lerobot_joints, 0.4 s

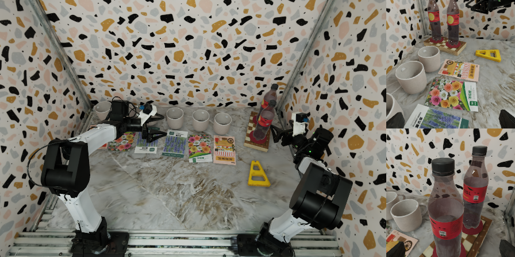R joints -31 91 47 31 -49 -9, 428 -415 224, 93 32 -15, 32 -95 -2, 94. L joints -7 105 72 -5 66 35, 416 102 215, 21 -95 -25, -98 -22 2, 94. Camera -138 -24 875, 63 -1 -77, 1 -100 2
{"right_j1.pos": -31.2, "right_j2.pos": 91.5, "right_j3.pos": 47.2, "right_j4.pos": 30.7, "right_j5.pos": -49.4, "right_j6.pos": -9.1, "right_grip.pos": 99, "left_j1.pos": -6.9, "left_j2.pos": 105.0, "left_j3.pos": 71.5, "left_j4.pos": -5.2, "left_j5.pos": 65.8, "left_j6.pos": 35.4, "left_grip.pos": 99}

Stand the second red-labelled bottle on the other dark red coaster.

{"right_j1.pos": -30.9, "right_j2.pos": 90.8, "right_j3.pos": 47.2, "right_j4.pos": 30.4, "right_j5.pos": -49.9, "right_j6.pos": -9.3, "right_grip.pos": 100, "left_j1.pos": -6.9, "left_j2.pos": 105.0, "left_j3.pos": 71.5, "left_j4.pos": -5.2, "left_j5.pos": 65.8, "left_j6.pos": 35.4, "left_grip.pos": 100}
